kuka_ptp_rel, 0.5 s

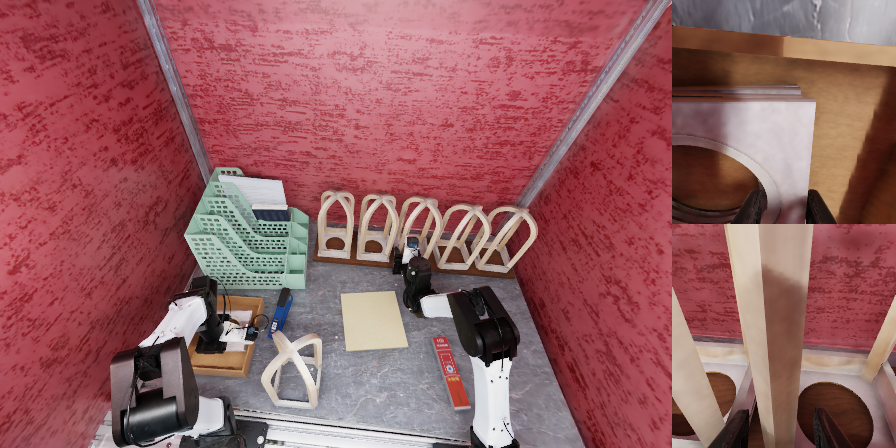R joints 18 128 66 51 12 2, 570 -155 89, 98 11 -18, 12 -99 2, 37. L joints 21 82 46 -54 0 104, 201 382 36, -1 -1 -100, -99 -12 1, 25. Camera -78 53 872, 69 4 -72, 9 -100 3

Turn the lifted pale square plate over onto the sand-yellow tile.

R: PTP_REL {A1 -0.99, A2 -9.86, A3 -12.39, A4 3.37, A5 -9.15, A6 -1.27}
L: PTP_REL {A1 -1.63, A2 -1.22, A3 10.94, A4 -13.31, A5 7.19, A6 -1.37}
L: GRIP(0.0)
